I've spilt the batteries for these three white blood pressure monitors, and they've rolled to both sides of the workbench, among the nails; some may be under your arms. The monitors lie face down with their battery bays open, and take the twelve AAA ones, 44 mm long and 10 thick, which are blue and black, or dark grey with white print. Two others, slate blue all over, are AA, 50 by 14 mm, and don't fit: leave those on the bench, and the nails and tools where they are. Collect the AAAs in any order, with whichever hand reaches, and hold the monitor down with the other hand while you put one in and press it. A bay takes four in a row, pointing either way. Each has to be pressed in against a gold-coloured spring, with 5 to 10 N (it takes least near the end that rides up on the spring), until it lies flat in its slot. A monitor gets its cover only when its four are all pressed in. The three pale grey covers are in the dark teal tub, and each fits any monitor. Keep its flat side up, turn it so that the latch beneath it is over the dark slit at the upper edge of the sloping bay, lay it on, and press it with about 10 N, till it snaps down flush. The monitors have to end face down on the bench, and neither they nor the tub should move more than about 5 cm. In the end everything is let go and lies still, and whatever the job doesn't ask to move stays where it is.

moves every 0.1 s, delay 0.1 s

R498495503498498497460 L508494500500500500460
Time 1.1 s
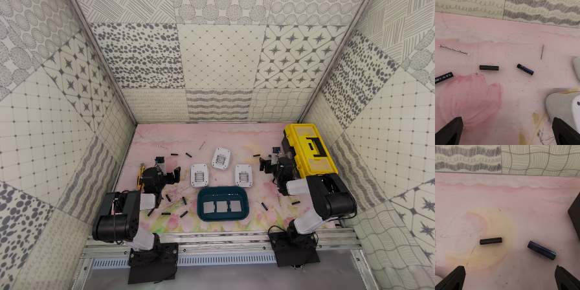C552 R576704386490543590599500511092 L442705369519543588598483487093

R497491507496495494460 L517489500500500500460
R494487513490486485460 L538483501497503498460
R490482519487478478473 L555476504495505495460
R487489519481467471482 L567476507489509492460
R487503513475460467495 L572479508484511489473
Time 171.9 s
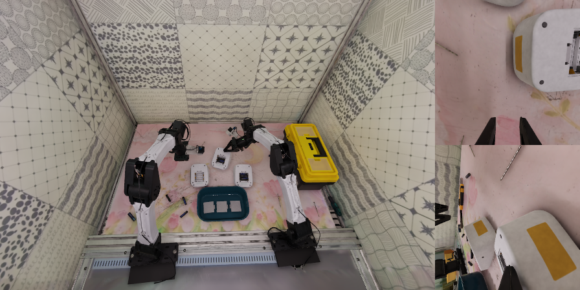C552 R515709400418555488550581532000 L459701383519596519506518402026

R504509500499502496500 L436489514501474483500
R504509500498502496500 L439497521500476484500
R504509500499502496500 L441507526499477485500
R504509500499502496500 L448515531499482487500
R504509500498502496500 L456516531499487489500
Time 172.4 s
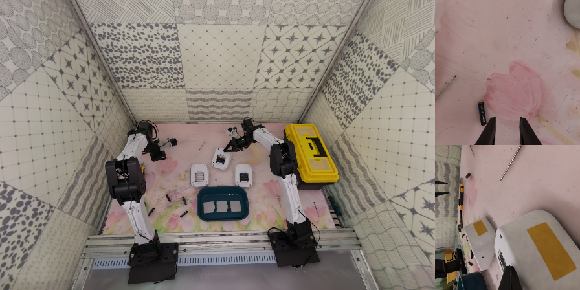C552 R515709400418555488550581532000 L428704387524594523544511411026

R504509500498502496500 L468509527501493491500
R504509500499502496500 L476503525503498493500
R504509500499502496500 L491499516503501494500
R504509500499502496500 L501500510502502495500
R504509500499502496500 L507499506501503495500
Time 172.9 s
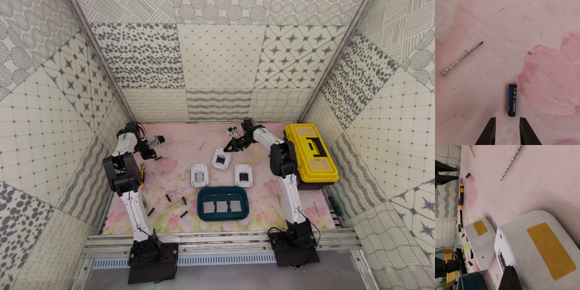C552 R515709400418555488550581532000 L413713394526594523555505416026

R504509500499502497500 L508499506501503496500
R504509500498502496500 L507496507502502496500
R504509500499502496500 L507493508503502496500
R504509500499502496500 L507490509504502496500
R504509500499502496500 L507490509504502496500
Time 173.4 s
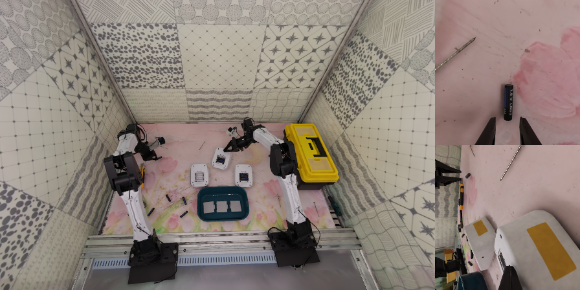C552 R515709400418555488550581532000 L413715393527594520554503416026

R504509500499502496500 L507490509504502497500
R504509500498502496500 L506490509504502497500
R504509500498502496500 L505491508504502497500
R504509500499502496500 L504494505503501498500
R504509500499502496500 L503498502
R504509500499502496500
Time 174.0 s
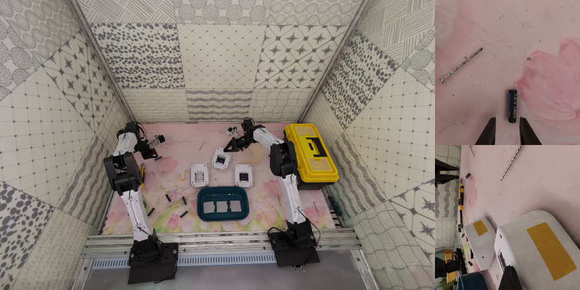C552 R515709400418555488550581532000 L414713395530593523554504416026

R504509500499502496500
R504509500499502496500
R504509500499502496500
R504509500499502496500 L499509499498501501500
R504509500498502496500 L498516499497501501500
R504509500498502496500 L498519499497501501500
R504509500499502496500 L498519498497501501500
R504509500499502496500 L498514499497501501500
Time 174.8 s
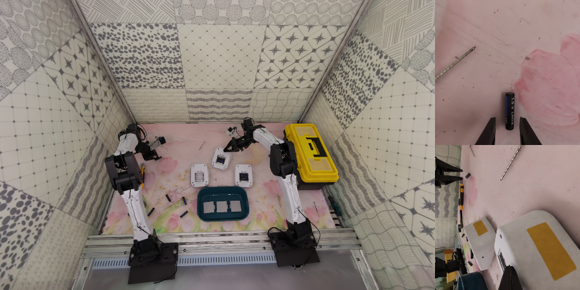C552 R515709400418555488550581532000 L415717394531593521553501415026

R504509500498502496500 L498512499
R504509500498502496500 L498513499498500501500
R504509500499502496500 L497509499
R504509500499502496500 L498509499498500501500
R504509500499502496500 L498511498
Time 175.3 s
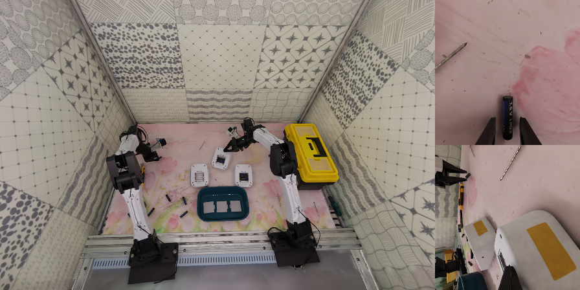C552 R515709400418555488550581532000 L415720394532593518552499415026

R504509500498502496500 L499514497497500501500
R504509500499502496500 L498510498
R504509500499502496500 L498507498
R504509500499502496500 L498507498
R504509500498502496500 L498507498
R504509500498502496500 L498507498
R504509500499502496500 L498507498
R504509500499502496500 L498507498
R504509500499502497500 L498507498
R504509500499502496500 L498507498
R504509500499502496500 L498506498
R504509500498502496500 L498506498
R504509500499502496500 L499506497
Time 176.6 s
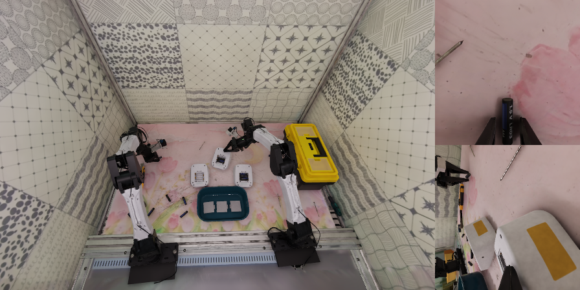C552 R515709400418555488550581532000 L415722394532593518552498415026

R504509500499502496500 L499506497
R504509500499502496500 L499506497
R504509500499502497500 L499506497
R504509500498502496500 L499505497
R504509500498502496500 L500505498
R504509500499502496500 L500505497
R504509500499502496500 L500506497
R504509500499502496500 L499507497498500500474
R504509500499502497500 L499507497498500500474
R504509500499502496500 L501508495497500499489
R504509500498502496500 L501508495497500499492
R504509500499502496500 L501499497499500500492
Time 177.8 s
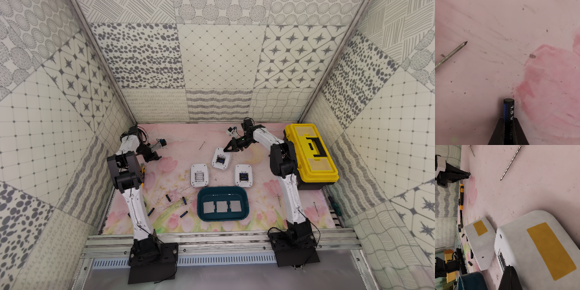C552 R515709400418555488550581532000 L415722395531593519552500415009

R504509500499502496500 L500490499501500501492
R504509500498502496500 L500473498
R504509500499502496500 L500456498
R504509500499502496500 L510434499
R504509500498502496500 L521413501
R504509500498502496500 L551420501505503499492
R504509500499502496500 L577431497507506499492
R504509500499502496500 L594445494512515501492
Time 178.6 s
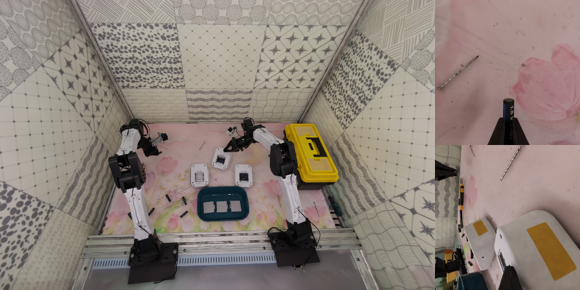C552 R515709400418555488550581532000 L420710395528595516550500414009

R504509500499502496500 L596452498519522503492
R504509500499502496500 L590457506528529506492
R504509500498502496500 L585458513534533508492
R504509500499502496500 L584459517537535510492
R504509500499502496500 L585458520538536511492
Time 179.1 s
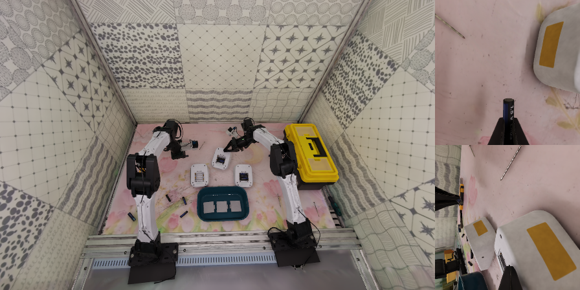C552 R515709400418555488550581532000 L460707389526595516515513402009

R504509500499502496500 L586459521535532509492
R504509500499502496500 L588461519531527508492
R504509500499502496500 L582464518524517503492
R504509500499502496500 L576470518517508499492
R504509500498502496500 L559480518512502497492
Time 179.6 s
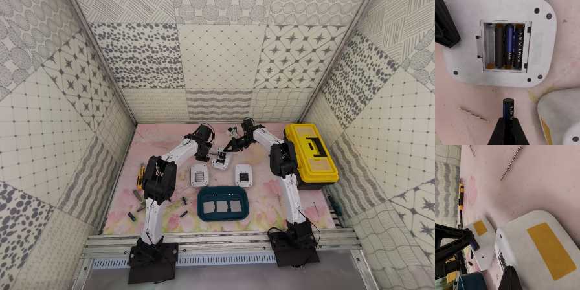C552 R515709400418555488550581532000 L495706390523592533473538412009

R504509500498502496500 L543487513508498495492
R504509500499502496500 L521488510505496495492
R504509500499502497500 L511485511505496495492
R504509500499502496500 L509479512505498494492
R504509500499502496500 L509481512505498494492
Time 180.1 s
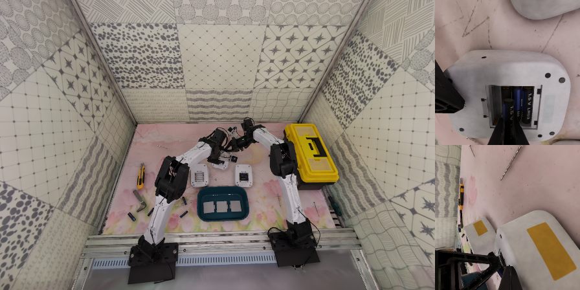C552 R515709400418555488550581532000 L506712391521592534470539413009

R504509500498502496500 L509480512505499494492
R504509500499502496500 L509480512505499494492
R504509500499502496500 L509480512505499494492
R504509500498502496500 L509480512506499494492
R504509500499502496500 L509480512506499494492
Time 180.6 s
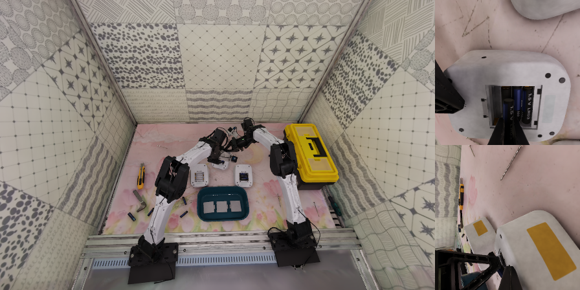C552 R515709400418555488550581532000 L506712391521592533471538413009

R504509500499502496500 L509481512506499494492
R504509500498502497500 L509481512506499495492
R504509500498502497500 L508481512506499495492
R504509500499502496500 L507483509505499496492
R504509500499502496500 L502491500
R504509500499502496500 L499496495
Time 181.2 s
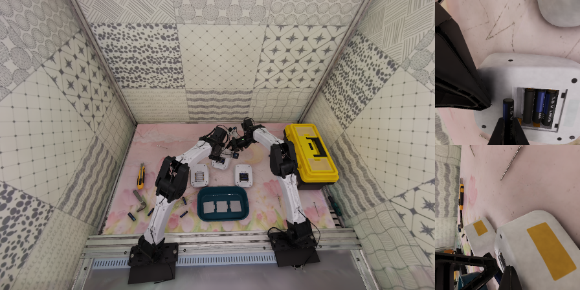C552 R515709400418555488550581532000 L509708395524589540474545415009

R504509500498502496500 L498497495
R504509500499502496500 L498497495
R504509500499502496500 L498497495
R504509500499502496500 L498497495
R504509500499502497500 L498496497
R504509500499502497500 L499496498
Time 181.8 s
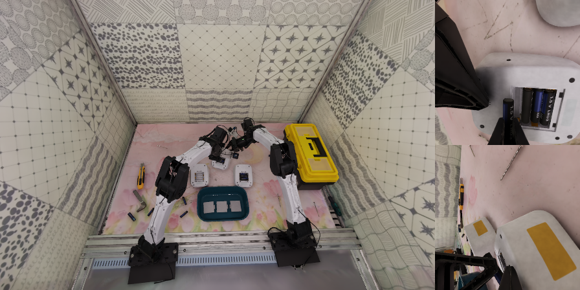C552 R515709400418555488550581532000 L509709395524589539474544414009

R504509500498502496500 L500495498
R504509500498502496500 L500495499
R504509500499502496500 L500495500
R504509500499502496500
R504509500499502496500
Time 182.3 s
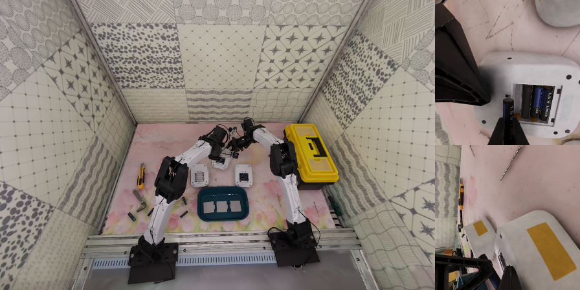C552 R515709400418555488550581532000 L508707394524589539474545414009

R504509500499502496500 L500503499
R504509500498502496500 L500503499
R504509500498502496500 L500503499
R504509500499502496500 L500503500
R504509500499502496500 L500502500
R504509500498502496500 L500502500
R504509500498502496500 L501502500
R504509500499502496500
R504509500499502496500 L501507499498501500492
R504509500499502496500 L501511499498502501492
R504509500498502496500 L501515498497502501492
R504509500498502496500 L501515498497502502492
R504509500498502496500 L500518498497501502492
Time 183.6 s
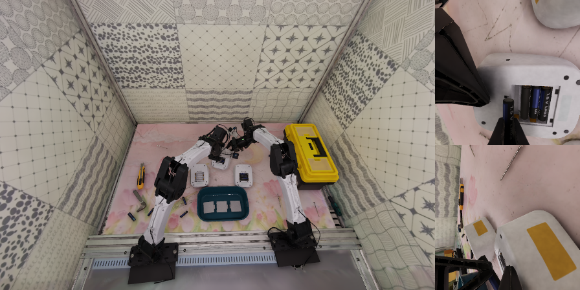C552 R515709400418555488550581532000 L509707394525589538473544414009

R504509500499502496500 L499521498496501502492
R504509500499502496500 L499521498496501502492
R504509500498502497500 L499521498496501502492
R504509500498502496500 L499520498496500502492
R504509500499502496500 L500519499497500502492
